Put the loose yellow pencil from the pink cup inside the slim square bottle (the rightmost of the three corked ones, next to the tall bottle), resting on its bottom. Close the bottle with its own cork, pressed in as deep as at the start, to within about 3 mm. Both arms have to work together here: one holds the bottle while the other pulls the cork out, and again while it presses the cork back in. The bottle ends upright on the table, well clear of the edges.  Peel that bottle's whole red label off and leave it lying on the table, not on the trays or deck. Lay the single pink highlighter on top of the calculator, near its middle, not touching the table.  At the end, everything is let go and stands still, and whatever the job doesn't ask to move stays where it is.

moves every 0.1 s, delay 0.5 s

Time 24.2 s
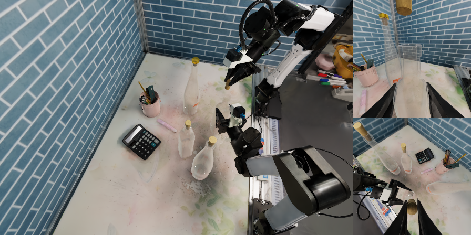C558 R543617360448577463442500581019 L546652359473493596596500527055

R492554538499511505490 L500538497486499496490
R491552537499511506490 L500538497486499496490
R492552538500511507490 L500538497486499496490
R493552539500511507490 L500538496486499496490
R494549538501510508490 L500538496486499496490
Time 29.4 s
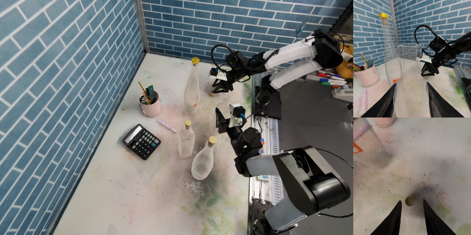C558 R548684413437578500500500600042 L546652359473493596596500527055

R425450498494489516500 L500538496486499496490
R422450495493489517500 L500538497486499496490
R422451492493488517500 L500538497486499496490
R422455485493488517500 L500538496486499496490
R423458480493488517500 L500538496486499496490
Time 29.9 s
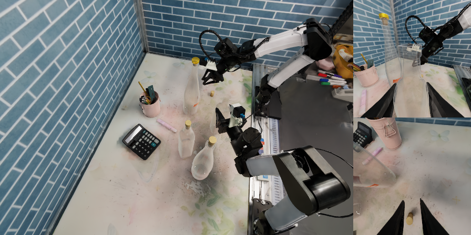C558 R530671415435575490493507600031 L546652359473493596596500527055

R424464471494489517500 L500538497486499496490
R425468464494490516500 L500538497486499496490
R429476459496492516500 L500538496486499496490
R432481458496493515500 L500538497486499496490
R445486465497495513500 L500538497486499496490
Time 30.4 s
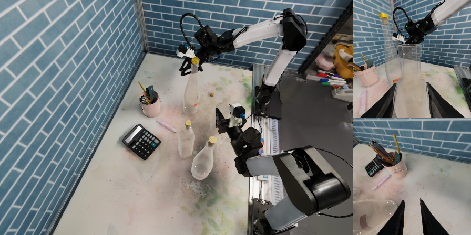C558 R503658416425563478481510598031 L546652359473493596596500527055

R455489473498497511500 L500538497486499496490
R472489485499500508500 L500538496486499496490
R483487493499501506500 L500538496486499496490
R490487497499501505500 L500538496486499496490
R491488498499501504500 L500538496486499496490
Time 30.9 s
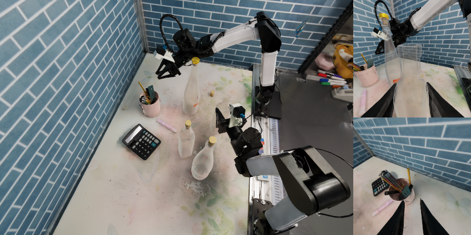C558 R475652403420549465466511593031 L546652359473493596596500527055

R492489497499501504500 L500538497486499496490
R492490497499501503500 L500538496486499496490
R493492498 L500538497486499496490
R495497497 L500538497486499496490
R498502498 L500538497486499496490
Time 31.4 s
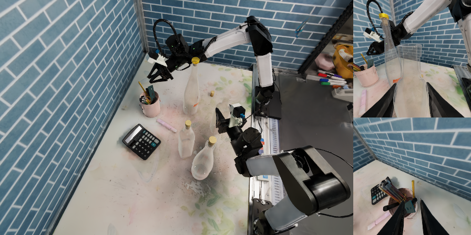C558 R466652397418543462462509592031 L546652359473493596596500527055

R500504499 L500538496486499496490
R500502500 L500538497486499496490
R501501500 L500538497486499496490
L500538496486499496490
R493504497 L500538496486499496490
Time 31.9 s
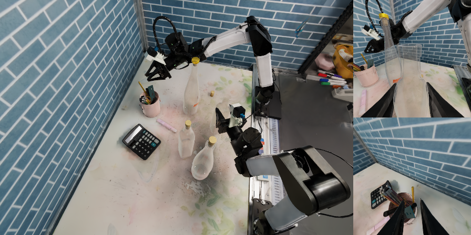C558 R463648396416540463463509592031 L546652359473493596596500527055

R485507494 L500538497486499496490
R478509492 L500538497486499496490
R477511491 L500538496486499496490
R479510492 L500538496486499496490
R481508494 L500538497486499496490
R489505496500501499489 L500538497486499496490
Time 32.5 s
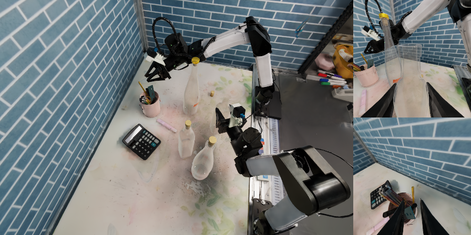C558 R463649396417540463463509592031 L546652359473493596596500527055

R496504499500501499489 L500538497486499496490
R500503500500501498494 L500538496486499496490
R501502501 L500538496486499496490
R501502501 L500538496486499496490
R501502501 L500538496486499496490
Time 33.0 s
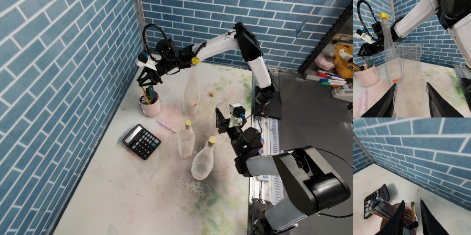C558 R453653392416540462462508592028 L546652359473493596596500527055

R501501500500500499480 L500538497486499496490
R501500500500500499480 L500538497486499496490
R500500500500500500494 L500538496486499496490
L500538497486499496490
L500538497486499496490
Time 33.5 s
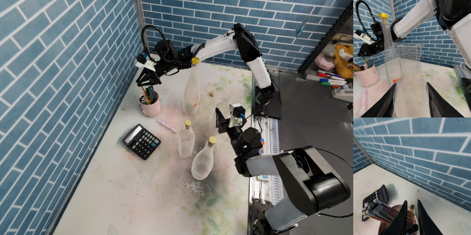C558 R452654392416540463463508593020 L546652359473493596596500527055

L500538496486499496490
R502497499500499496497 L500538496486499496490
R503495499499499492496 L500538496486499496490
R500484499499499492496 L500538497486499496490
R497476499500499494496 L500538496486499496490
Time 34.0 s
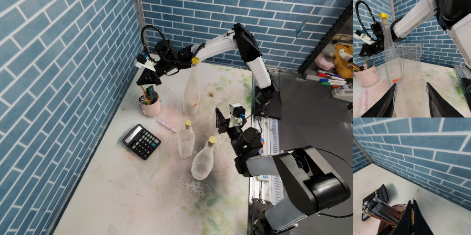C558 R452654392416541463464509593005 L546652359473493596596500527055

R497473498500499495497 L500538496486499496490
R497476498500499494497 L500538496486499496490
R497479497500499493497 L500538496486499496490
R497480497500499492496 L500538497486499496490
R497481497501498493497 L500538496486499496490
R498481497501498494496 L500538496486499496490
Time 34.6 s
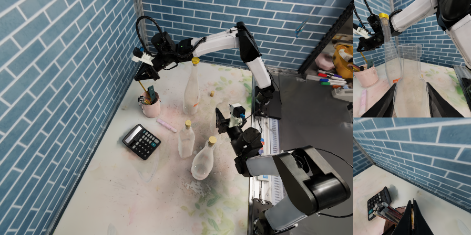C558 R451647392418544463464510593005 L546652359473493596596500527055

R500484501503497498496 L500538497486499496490
R501487504505495501496 L500538496486499496490
R506490514507496504497 L500538496486499496490
R507488525508497506497 L500538496486499496490
R509497525505499502497 L500489497502499500490
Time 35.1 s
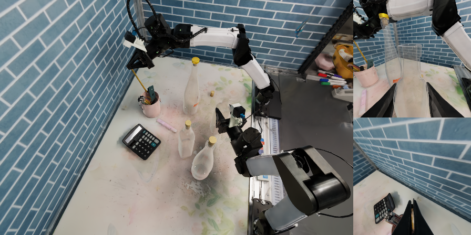C558 R446628392418543463464511593005 L546652359473493596596500527055

R509484524503501504497 L500440498517499505490
R510476513502500506496 L500435498516499504490
R510472505502498507497 L500432498516499504490
R520472511501499505497 L501430496514499504490
R530473521500501502496 L502427494513499504490
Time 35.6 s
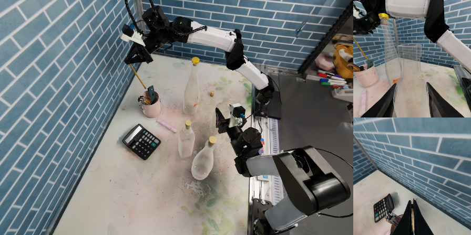C558 R446624394418543462461506592005 L546652359473493596596500527055

R551474530496503498496 L504432492506500502490
R565468540493506496496 L505437492501500501490
R577469538489507495496 L506448493493500499490
R580470531487508495496 L506461494488500497490
R583481522486507495496 L506473493482500496490
